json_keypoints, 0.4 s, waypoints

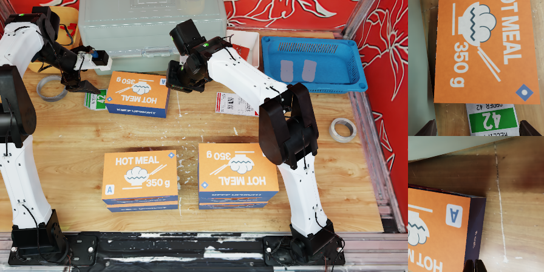R 430 27 94, 28 37 -89, 2 -92 -38, 0. L 448 243 92, 9 -57 -82, -98 9 -17, 70. Camera -128 -16 852, 47 -4 -88, -1 -100 5
{"right": {"points": [396.9, -18.2, 199.8, 429.7, 36.0, 97.4, 430.1, 17.5, 89.7]}, "left": {"points": [437.0, 311.6, 190.3, 404.1, 246.9, 84.6, 492.7, 239.1, 100.3]}}

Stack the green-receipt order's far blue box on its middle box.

{"right": {"points": [397.7, -18.4, 196.1, 429.1, 36.0, 93.3, 429.3, 17.5, 85.6]}, "left": {"points": [436.3, 311.0, 187.0, 402.3, 246.8, 81.4, 490.9, 238.5, 96.4]}}
